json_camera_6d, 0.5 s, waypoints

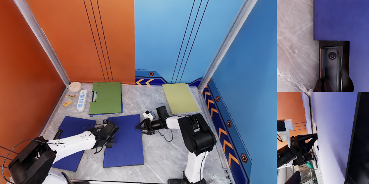R 5 239 819, -94 30 18, 33 63 70, 55. L -197 301 816, -8 33 94, 100 -2 9, 6. Camera 835, 1 -65 -76
{"right": {"position": [0.005, 0.239, 0.819], "rotation": [-0.099, -0.717, 0.690, 0.332, 0.629, 0.702], "gripper": 0.055}, "left": {"position": [-0.197, 0.301, 0.816], "rotation": [-0.046, -0.943, 0.330, 0.996, -0.017, 0.090], "gripper": 0.006}}

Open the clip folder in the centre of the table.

{"right": {"position": [-0.001, 0.228, 0.813], "rotation": [-0.083, -0.742, 0.666, 0.341, 0.607, 0.718], "gripper": 0.056}, "left": {"position": [-0.197, 0.301, 0.816], "rotation": [-0.046, -0.943, 0.330, 0.996, -0.017, 0.090], "gripper": 0.000}}
